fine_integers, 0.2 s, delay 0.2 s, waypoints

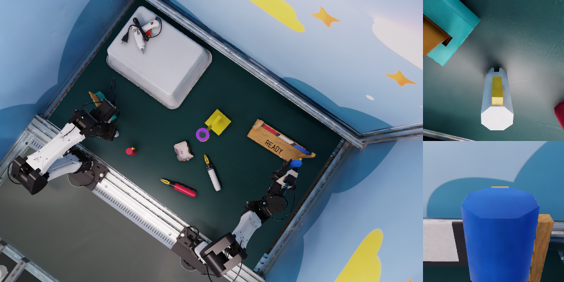R 497 -394 202, 100 6 -6, 6 -100 0, 26. L 177 281 116, -2 -1 -100, 31 -95 0, 54. Camera 313 -144 1471, 6 4 -100, 58 -81 0
49741,-39386,20216,-22566,-645,-21185,2613,17717,28126,11556,30979,4959,-326,5383

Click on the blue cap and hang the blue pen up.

54552,-38886,20016,-22510,-653,-21160,0,17670,28122,11589,31051,4981,-401,5362
